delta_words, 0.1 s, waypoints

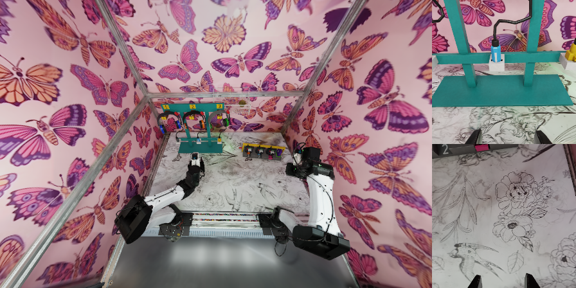R 415 655 319, 11 91 41, 96 0 -27, 33. L -138 694 437, 0 21 98, 100 2 0, 41. Camera 872, -2 78 63, 100 2 0

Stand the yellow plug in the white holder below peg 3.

R up 1 away 1 ccw 1 open 1 L left 10 up 7 near 10 tipaway 1 cw 1 tipright 1 open 1
